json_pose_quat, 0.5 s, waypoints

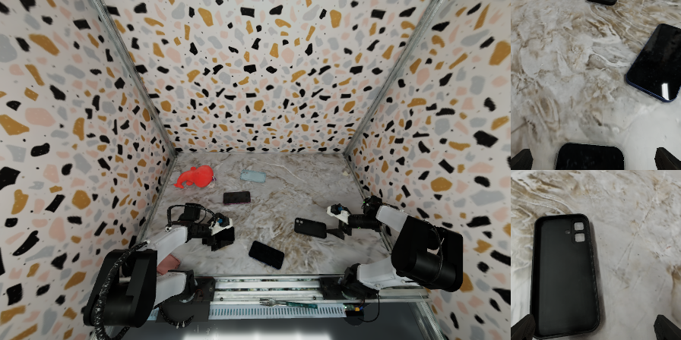R 248 -290 62, 30 67 -68, 93 -36 6, 94. L 204 164 60, 16 -80 -57, -98 -18 -3, 94. Camera -54 61 794, 64 -2 -77, -1 -100 1
{"right": {"position": [0.248, -0.290, 0.062], "rotation": [0.206, -0.748, -0.529, -0.344], "gripper": 0.094}, "left": {"position": [0.204, 0.164, 0.060], "rotation": [0.288, 0.678, -0.571, 0.363], "gripper": 0.094}}

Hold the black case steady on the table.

{"right": {"position": [0.226, -0.285, 0.060], "rotation": [0.237, -0.734, -0.560, -0.303]}, "left": {"position": [0.181, 0.142, 0.059], "rotation": [0.328, 0.629, -0.624, 0.326]}}
